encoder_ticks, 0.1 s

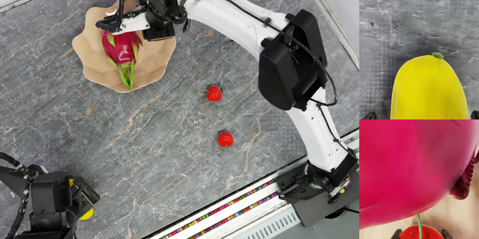R joints 21 138 121 -54 -7 -58, 507 -93 55, 27 22 -94, 95 -21 22, 35. L joints -22 68 28 -32 -13 -33, 216 252 28, 34 8 -94, 21 -98 -1, 83. Camera 145 4 747, 17 -9 -98, -45 -89 1
2283,3616,3423,1437,1973,1387,35,1797,2818,2361,1686,1899,1672,83

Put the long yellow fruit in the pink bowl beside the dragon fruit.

2291,3633,3432,1474,1985,1391,0,1796,2816,2365,1682,1899,1670,82
